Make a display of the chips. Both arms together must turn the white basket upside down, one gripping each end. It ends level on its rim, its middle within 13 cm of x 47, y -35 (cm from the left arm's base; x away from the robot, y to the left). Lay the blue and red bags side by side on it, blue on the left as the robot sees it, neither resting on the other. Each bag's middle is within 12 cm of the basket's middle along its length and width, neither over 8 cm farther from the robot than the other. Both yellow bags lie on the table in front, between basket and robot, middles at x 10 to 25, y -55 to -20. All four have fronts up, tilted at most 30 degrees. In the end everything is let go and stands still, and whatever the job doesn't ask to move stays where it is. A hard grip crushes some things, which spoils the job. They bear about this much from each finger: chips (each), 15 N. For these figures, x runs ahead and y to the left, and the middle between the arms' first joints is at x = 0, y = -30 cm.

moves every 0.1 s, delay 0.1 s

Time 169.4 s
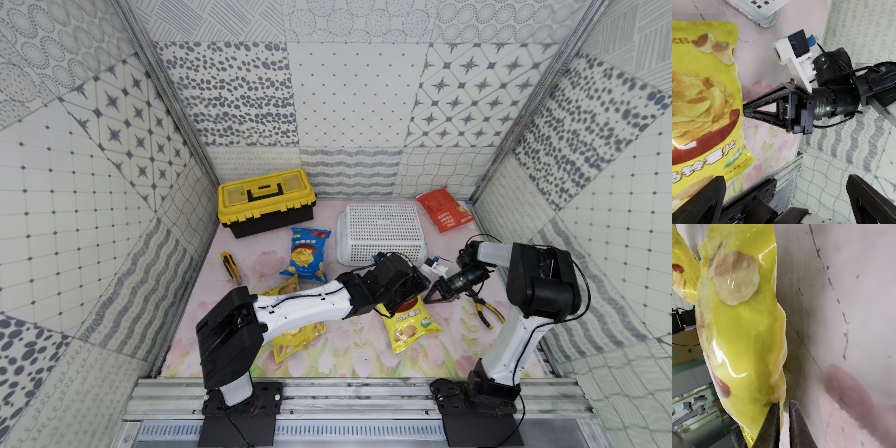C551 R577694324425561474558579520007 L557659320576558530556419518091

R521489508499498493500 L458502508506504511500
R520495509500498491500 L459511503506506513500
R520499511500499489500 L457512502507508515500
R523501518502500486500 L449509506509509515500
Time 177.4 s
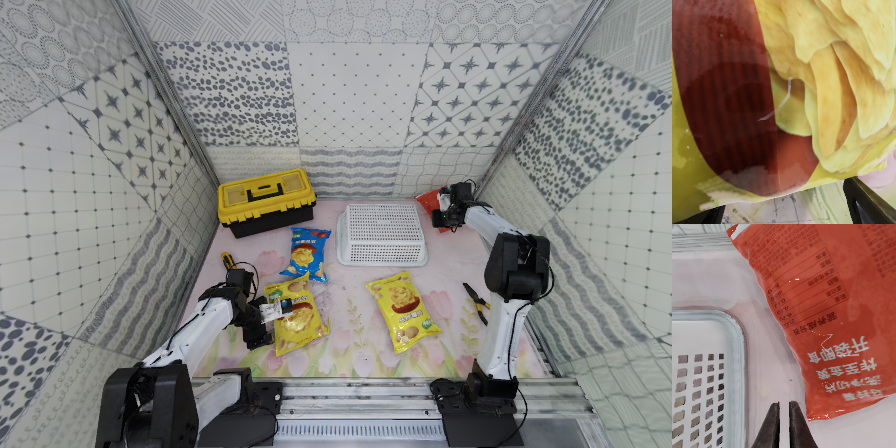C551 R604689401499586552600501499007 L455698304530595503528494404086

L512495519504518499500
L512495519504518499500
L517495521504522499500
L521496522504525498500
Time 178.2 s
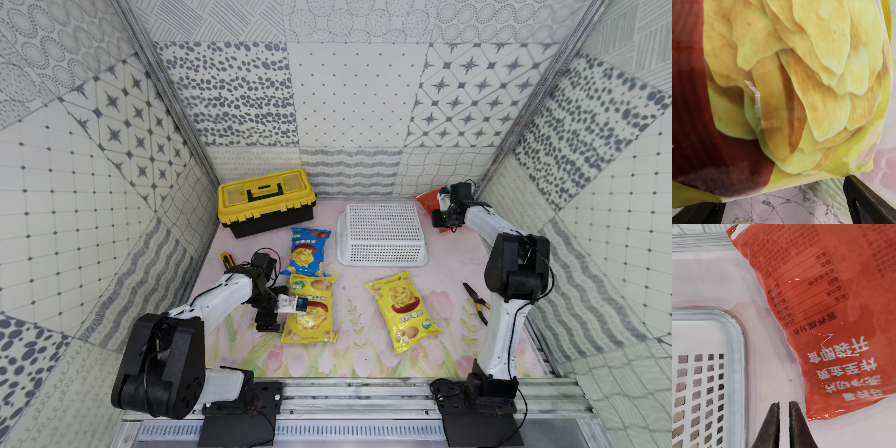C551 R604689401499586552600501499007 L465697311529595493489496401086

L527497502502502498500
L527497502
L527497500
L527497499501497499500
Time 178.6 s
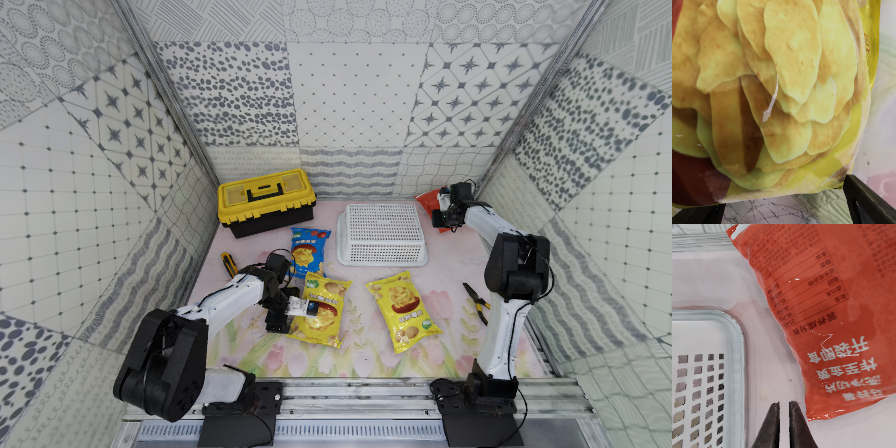C551 R604689401499586552600501499007 L473697309529595492483497401086

L528498497501497499500
L529498496501497499500
L521496499502496499500
L511495502502496500500
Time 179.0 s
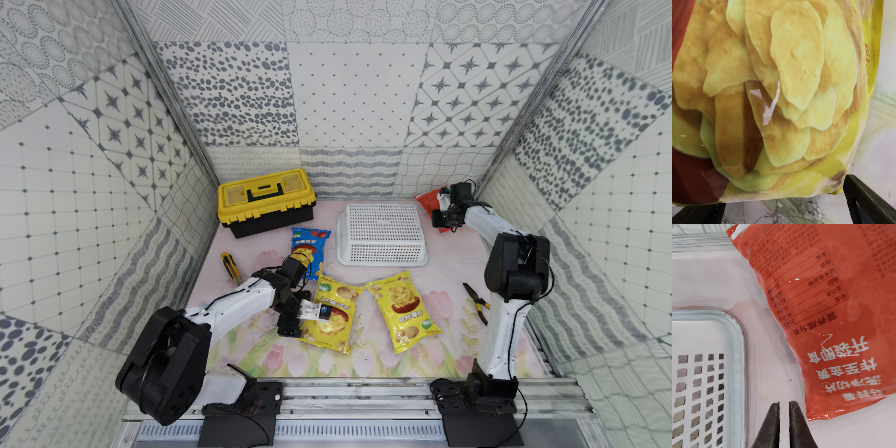C551 R604689401499586552600501499007 L482697306530595491482497402086

L501487505502496500500
L495480507502497500500
L493472508503498500500
L491467509
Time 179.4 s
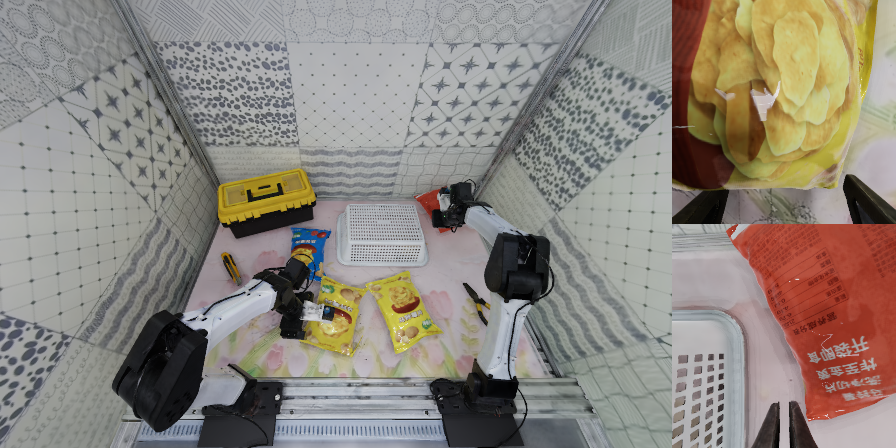C551 R604689401499586552600501499007 L483694306531595492485497401086

L491463507501500498500
L490461504500501496500
L491457502499501493500
L493453499498502490500
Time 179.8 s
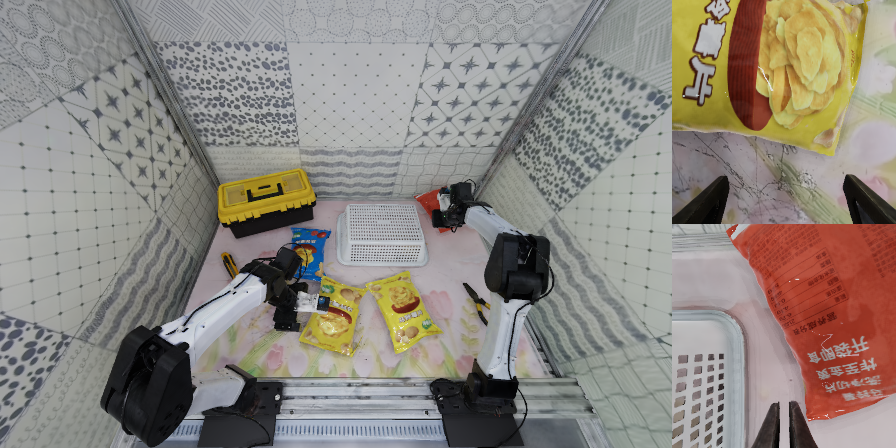C551 R604689401499586552600501499007 L480684308532594495487499401086

L497465497498503491500
L500479495498503494500
L503491494498503496500
L503493497499502497500
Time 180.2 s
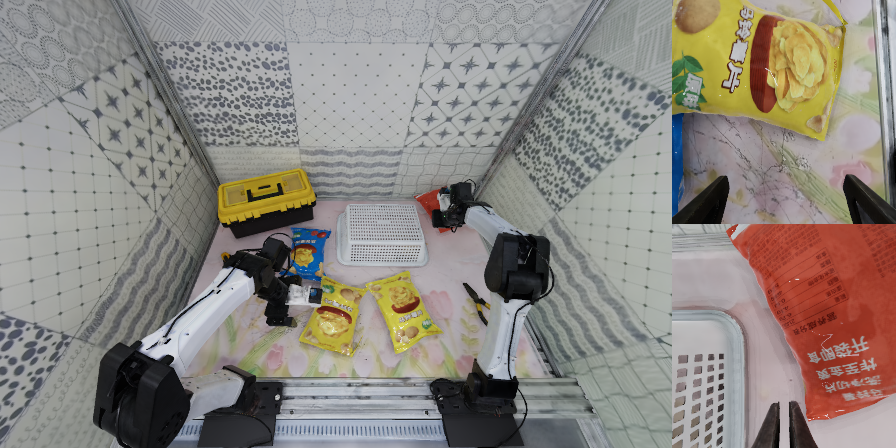C551 R604689401499586552600501499007 L478676308538592494487498401086

L503493500500502497500
L503493501501502497500
L502494502
L502495503
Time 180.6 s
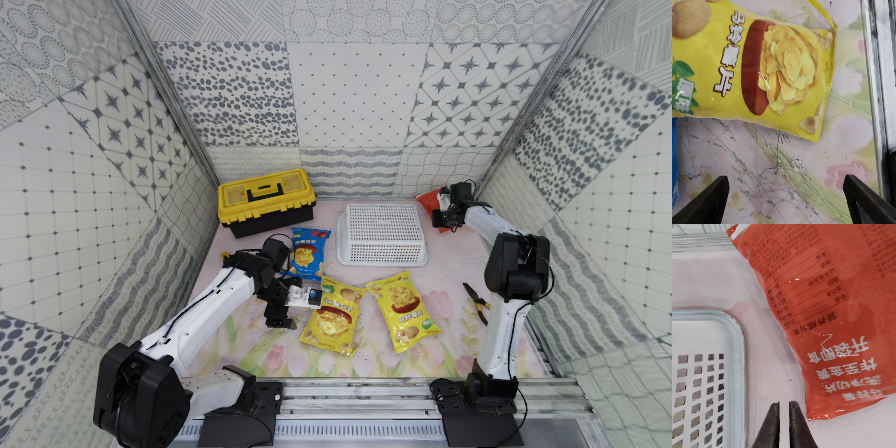C551 R604689401499586552600501499007 L479675307539592492485497401086

L501497502
L501498502
hold
hold
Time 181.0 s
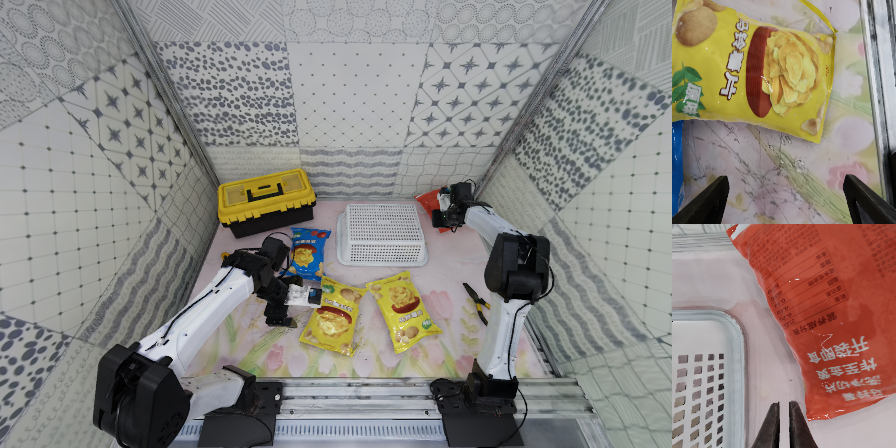C551 R604689401499586552600501499007 L479674308540591492485498401086

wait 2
R500512503
R499524506
R499532508
R500540508
R500544504497500500500
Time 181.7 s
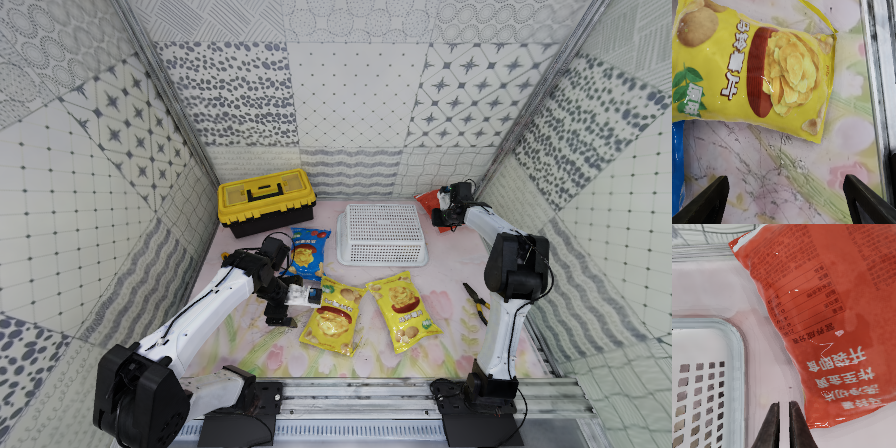C551 R604690404500584555600501499007 L479674308540591492485499401086

R499541500496500500500
R500534498497500500500
R501529497497500500500
R505529494496500500500
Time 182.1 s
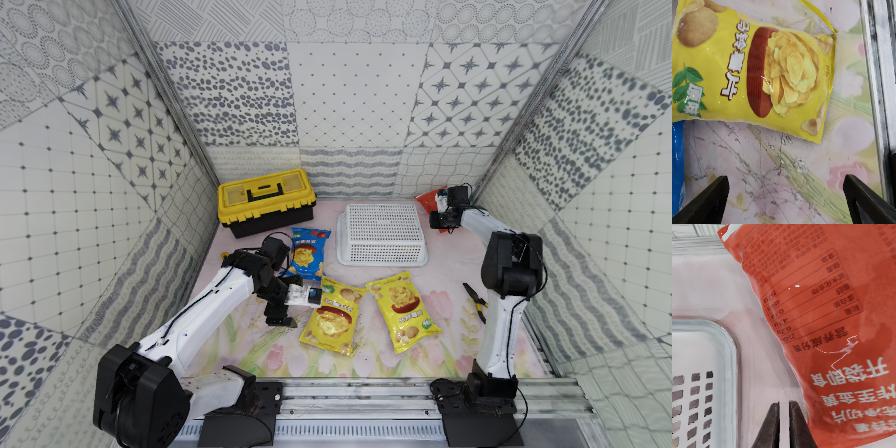C551 R604694405500584555600501499007 L479674308540591492485499401086

R509529491496500500500
R518530486495501500500
R527529482495501500500
R531523482496501500500
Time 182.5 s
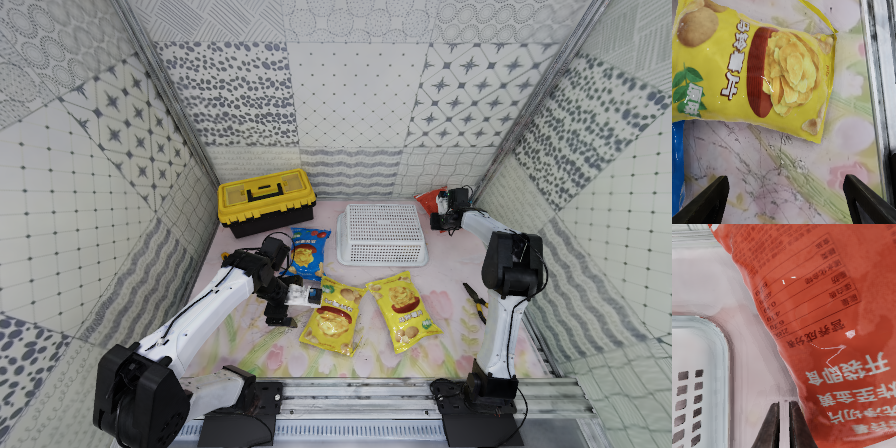C551 R608697403501584554600501498007 L479674308540591492485499401086

R529516485
R524512487498500500500
R522508489
R521505493500499501500
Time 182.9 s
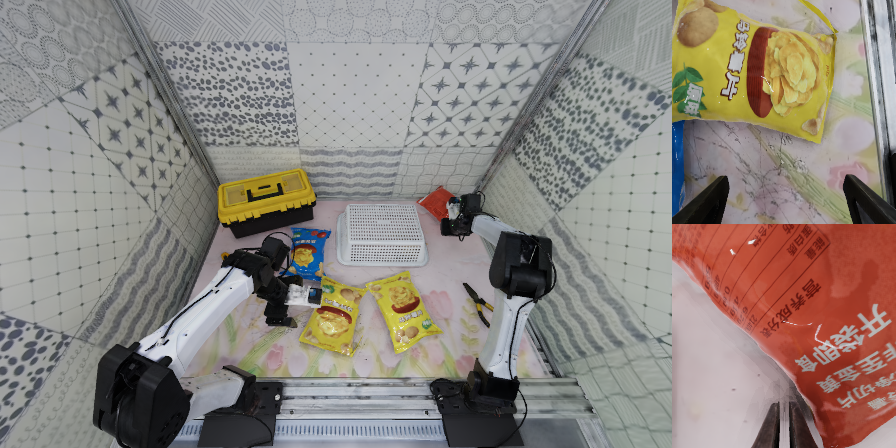C551 R617700400502585552600500495007 L479674308540591492485499401086

R521504494
R521504497500499501500
R520504500
R518504505500499501500
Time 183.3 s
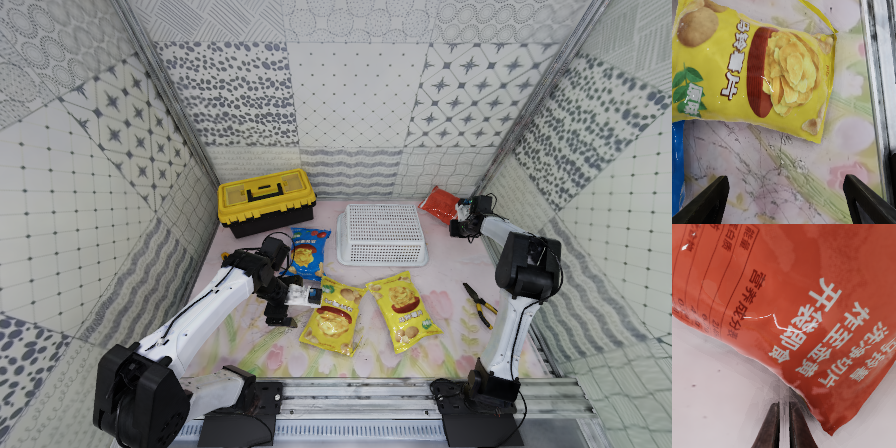C551 R627699398503585553600500493007 L479674308540591492485499401086

R517507508
R515515506497499502500
R513525502494499502500
R511529500493500503500
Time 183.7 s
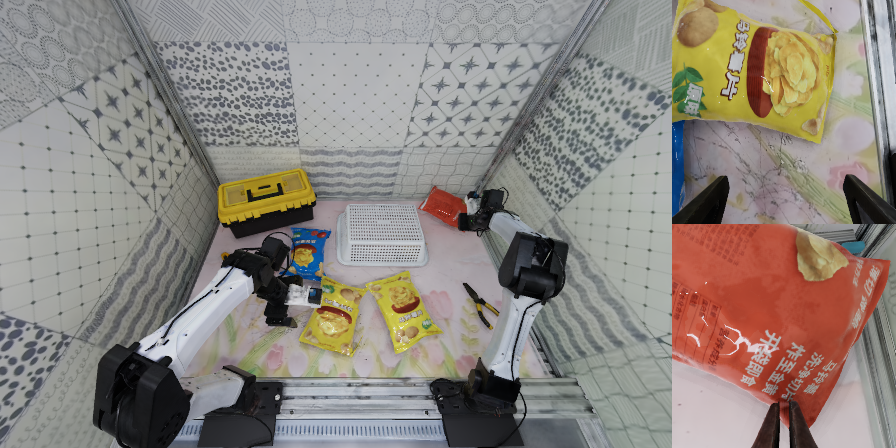C551 R633694403505582557600499492007 L479674308540591492485499401086

R510528501493500503500
R510525504494500503500
R511525505494500503500
R503520488494499503500
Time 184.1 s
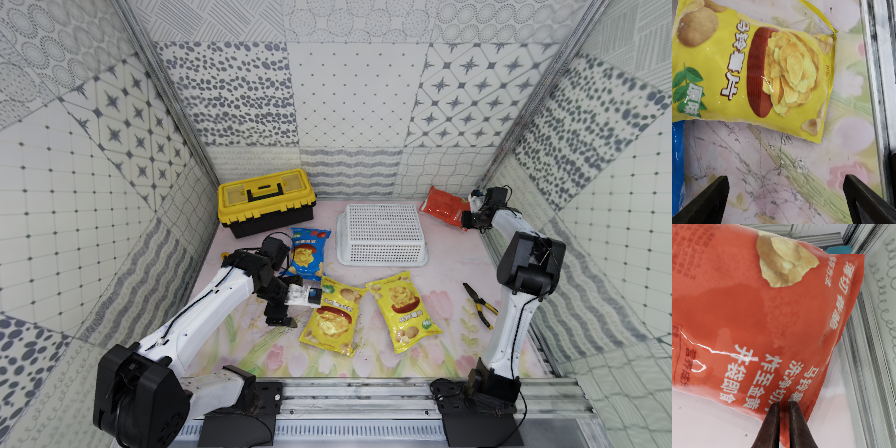C551 R637694406506583556599499490007 L479674308540591492485499401086

R495515470494499503500
R487510463498504507500
R483499468504509510500
R485489488512514512516
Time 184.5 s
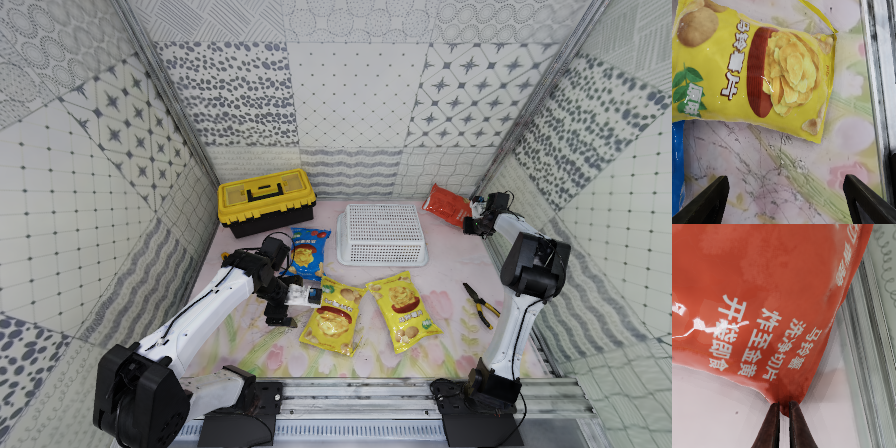C551 R636698396505586551599503486007 L479674308540591492485499401086

R487487501516517514516
R488489509517519516522
R488491510517519517514
R486491511517518518521
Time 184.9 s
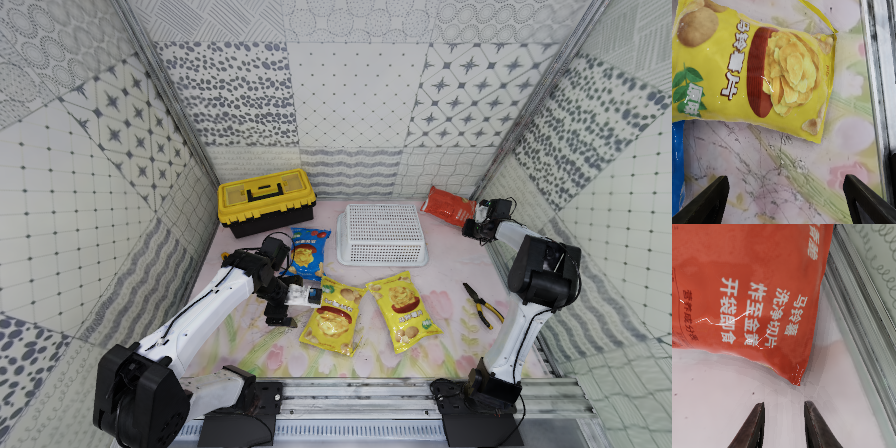C551 R635695395506580560595514471032 L479674308540591492485499401086

R484489511517517519514
R483487512518517520520
R484486512518516520513
R484486511518516521519
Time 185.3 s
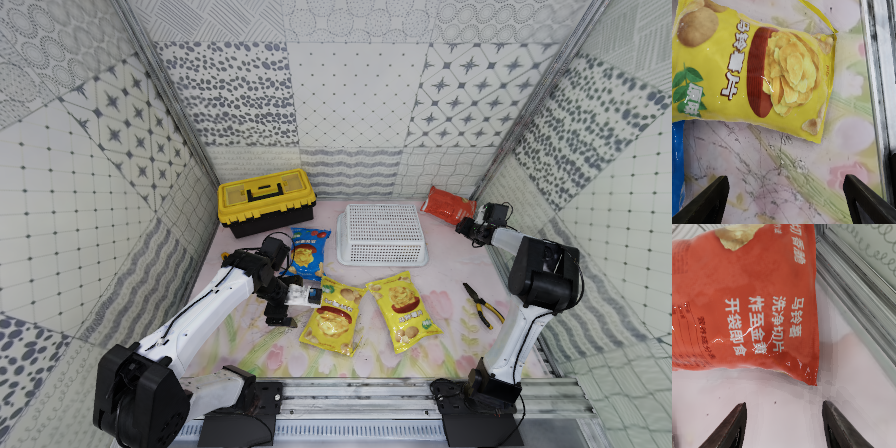C551 R631694397506571570583536457061 L479674308540591492485499401086

R484486510517515521513
R484485508517514522519
R483484507517513522513
R483484506517513523515
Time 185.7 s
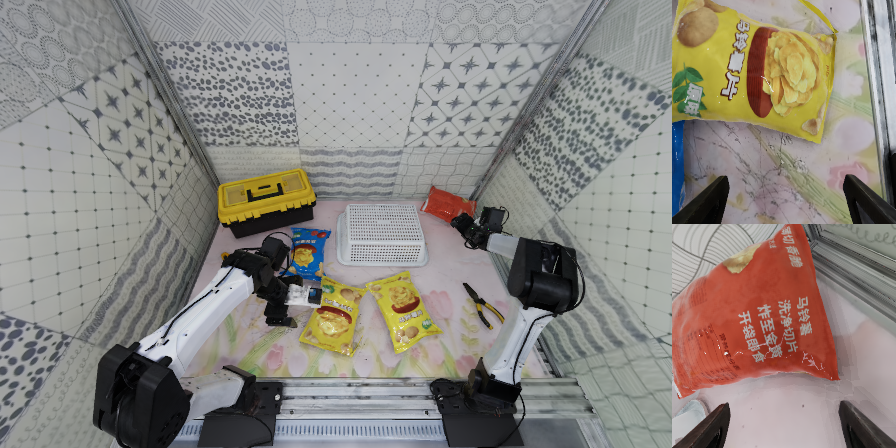C551 R628692399505563577569554451083 L479674308540591492485499401086

R483484506517512523509
R483484504517511523505
R483484502516511524500
R483484500516510525500
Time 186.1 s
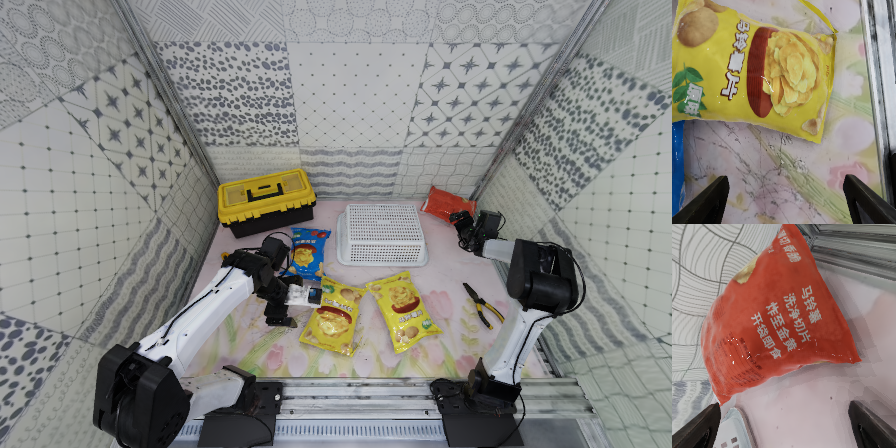C551 R624690400504553585546574452093 L479674308540591492485499401086

R483484500516509525500
R483486498515508525500
R483488496513507523500
R485489496511505519500
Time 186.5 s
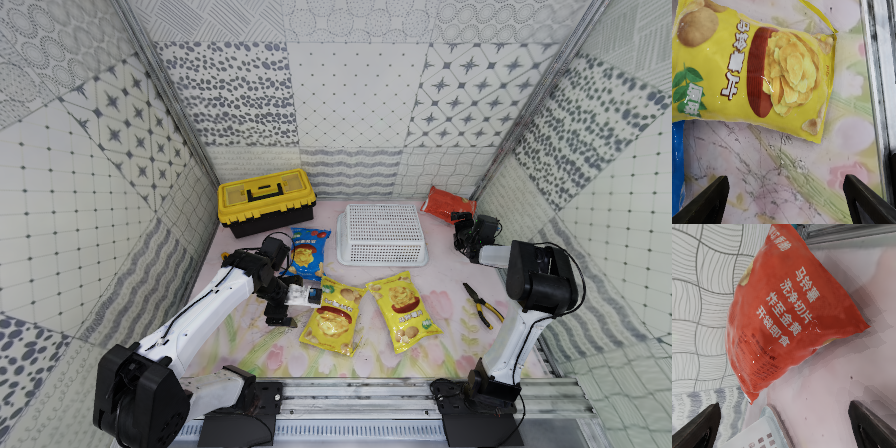C551 R621688399503544590526586456093 L479674308540591492485499401086

R487490496510504516500
R489491496509504515500
R489494494508503514500
R488496493507503514500
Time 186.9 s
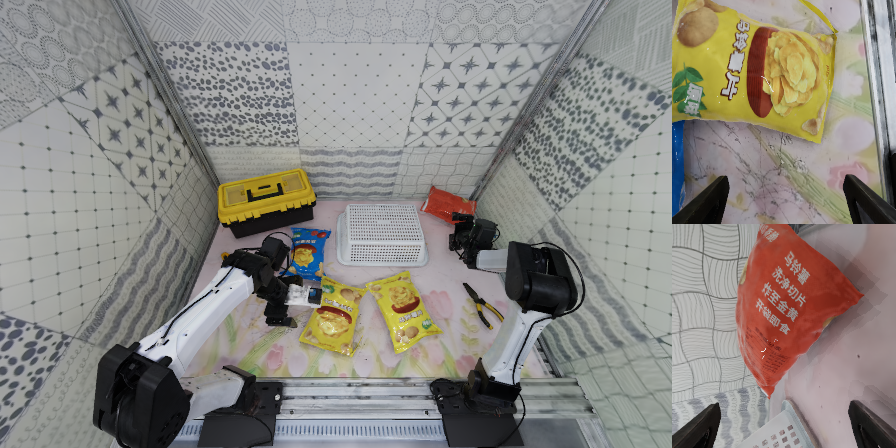C551 R619687398502538592509592461093 L479674308540591492485499401086

R490496494506502510500
R492495496505500506500
R493494498504500503500
R494495498503499502500
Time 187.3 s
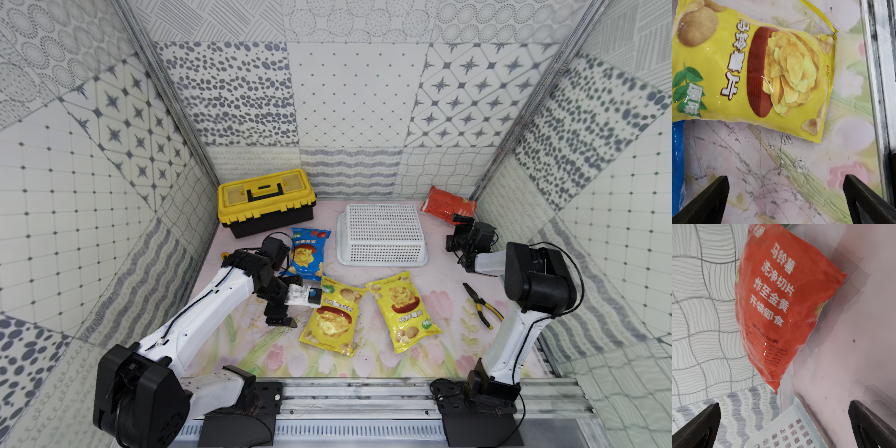C551 R617687397502536593500593464093 L479674308540591492485499401086

R494497497
R494497497
R495498498
R496499499
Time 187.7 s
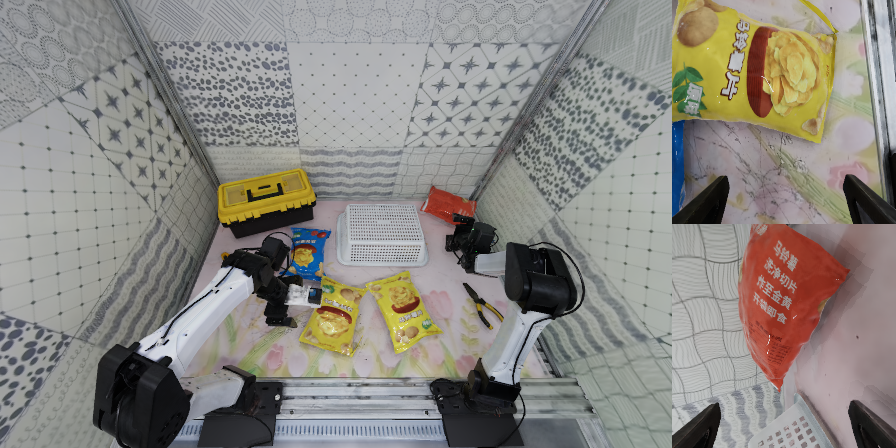C551 R616686397501534594499594466093 L479674308540591492485499401086

R498499500
hold
hold
hold
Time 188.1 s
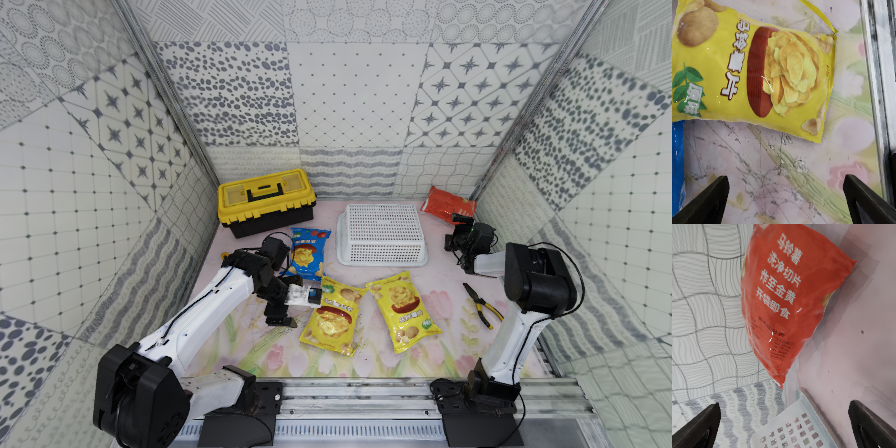C551 R616686397500533594499594467093 L479674308540591492485499401086

R502500499500499492500
R504498499501497484500
R506497499501496476495
R507495500501496472495
R509494500501496469495
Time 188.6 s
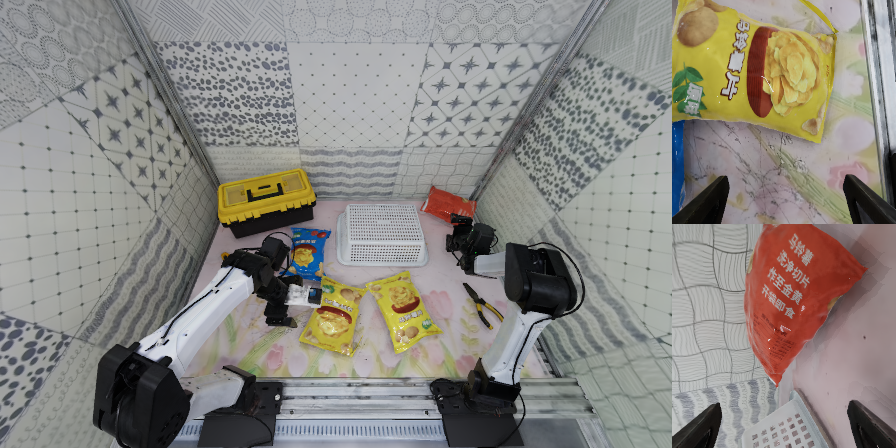C551 R616685396501533595514594468089 L479674308540591492485499401086

R510495500501496468500
R510497499500496468495
R511498499499497468500
R511498498499497467495
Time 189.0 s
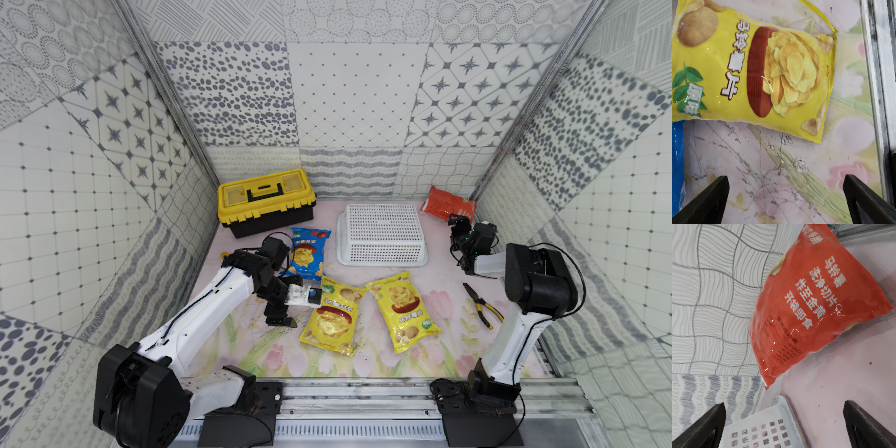C551 R617684396504531595540586470084 L479674308540591492485499401086

R512498498499497467500
R512498498498497467500
R512498498498497467500
R512498498497498467495
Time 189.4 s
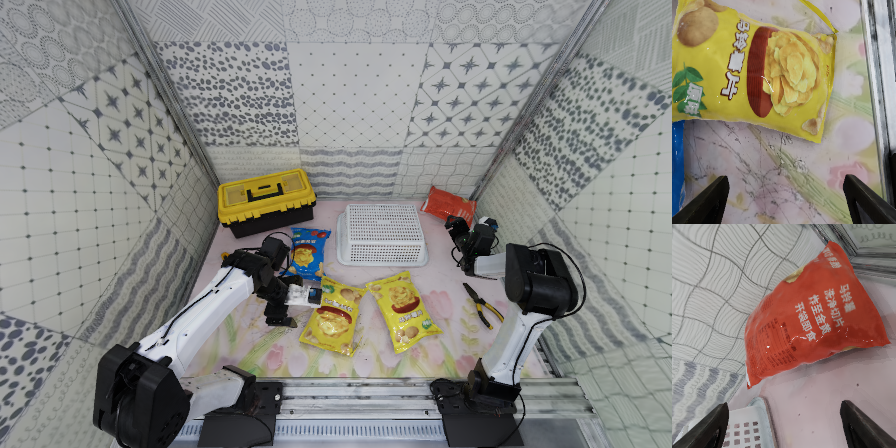C551 R619684396507531595562573472081 L479674308540591492485499401086

R512498497497498467495
R513499497497498468495
R512499497497497468500
R512500497496497468495
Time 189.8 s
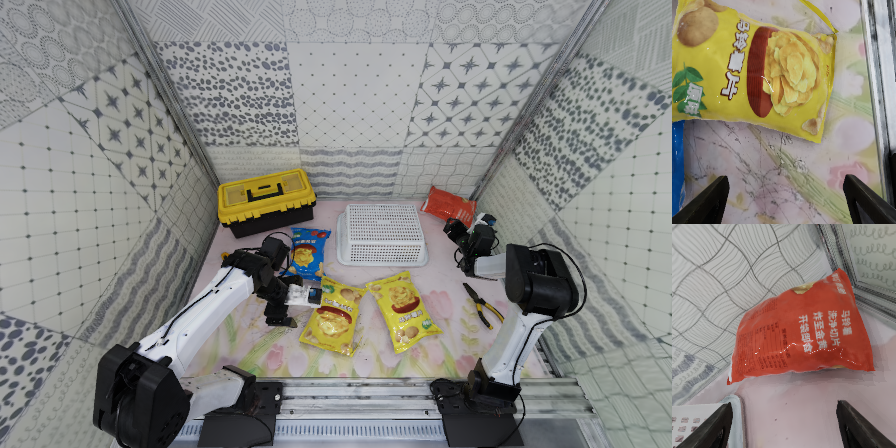C551 R621684395511531594583549474075 L479674308540591492485499401086

R513500497496498468500
R513500496495498468495
R514501496495498468500
R513501496494498468500
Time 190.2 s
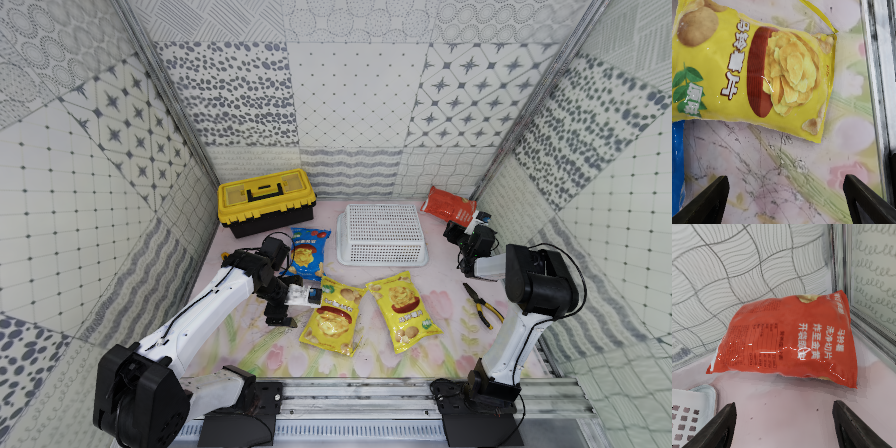C551 R622684394515531594594526477069 L479674308540591492485499401086

R514500496494498468500
R513500496494498468495
R514500496494498469495
R513501496493498469495
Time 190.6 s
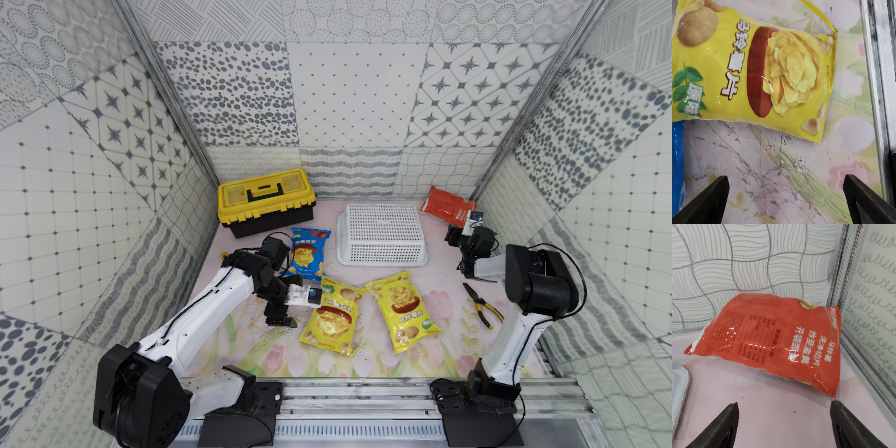C551 R623685393518531593598498481065 L479674308540591492485499401086

R514501495493498469500
R513501495493498469500
R513502495492499469500
R513501496492499469500
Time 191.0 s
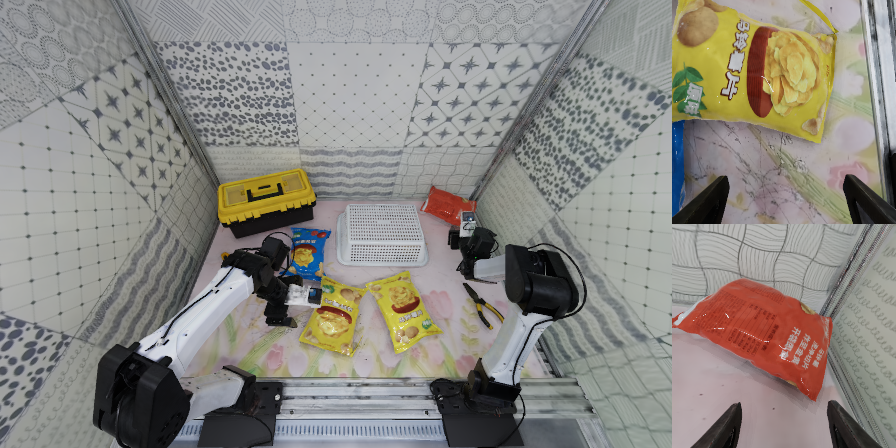C551 R625685392522531592595470487062 L479674308540591492485499401086

R514501495492499469500
R514502495491498470500
R513503495491498470500
R513504495490498470500
